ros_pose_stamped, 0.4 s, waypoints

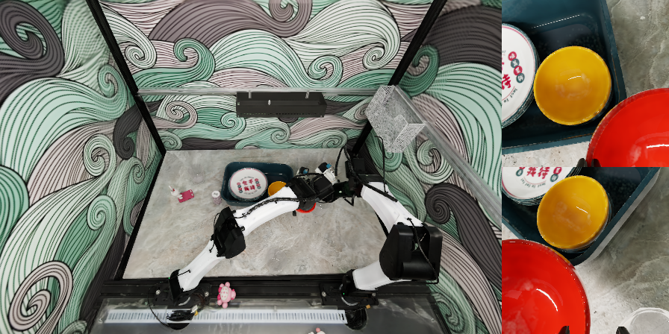R 343 -223 159, 34 57 -74, 58 -75 -32, 30. L 326 -113 171, 62 3 -78, -21 -95 -21, 5. Camera -125 53 884, 65 0 -76, 0 -100 0
right_pose: {position: {x: 0.3434, y: -0.2225, z: 0.1595}, orientation: {x: -0.900, y: -0.249, z: -0.260, w: 0.247}}
right_gripper: {position: 0.0303}
left_pose: {position: {x: 0.3263, y: -0.1132, z: 0.1711}, orientation: {x: -0.934, y: 0.135, z: -0.323, w: 0.065}}
left_gripper: {position: 0.0054}

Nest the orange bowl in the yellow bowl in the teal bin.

right_pose: {position: {x: 0.3493, y: -0.2109, z: 0.1499}, orientation: {x: -0.891, y: -0.256, z: -0.275, w: 0.254}}
right_gripper: {position: 0.0305}
left_pose: {position: {x: 0.3258, y: -0.1126, z: 0.1679}, orientation: {x: -0.936, y: 0.136, z: -0.317, w: 0.069}}
left_gripper: {position: 0.0000}
